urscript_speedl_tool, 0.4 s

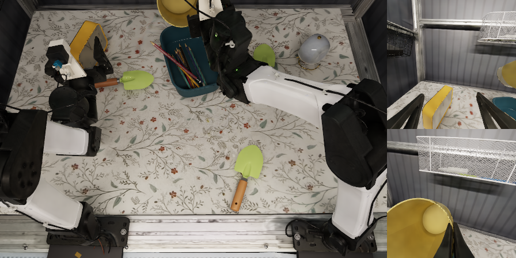R 20 450 515, -21 -7 98, 97 -12 20, 6. L -286 525 426, -17 -18 97, 99 -8 15, 93. Camera 726, -1 93 37, 100 1 0

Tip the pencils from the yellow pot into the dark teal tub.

speedl(in_tool([-0.012, -0.009, -0.130, 0.09, -0.44, 0.02]), a=5) # right
rq_move(255) # right
speedl(in_tool([0.000, 0.000, 0.000, 0.00, 0.00, 0.00]), a=5) # left
rq_move(0) # left
